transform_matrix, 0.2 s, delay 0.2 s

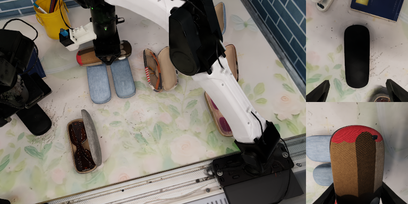R 395 -4 107, 8 10 -99, 100 -2 8, 64. L 276 231 99, 28 16 -94, 50 -87 0, 89. Camera -143 -11 694, 50 -12 -86, -25 -97 -1
right matrix: 0.008 0.997 0.077 0.395 0.995 -0.016 0.099 -0.004 0.100 0.076 -0.992 0.107; gripper: 0.064
left matrix: 0.819 0.499 0.284 0.276 0.471 -0.866 0.165 0.231 0.328 -0.001 -0.945 0.099; gripper: 0.089

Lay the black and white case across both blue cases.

right matrix: -0.003 0.997 0.081 0.397 0.991 -0.008 0.135 0.001 0.135 0.081 -0.987 0.114; gripper: 0.045
left matrix: 0.818 0.500 0.284 0.276 0.471 -0.866 0.166 0.231 0.329 -0.002 -0.944 0.099
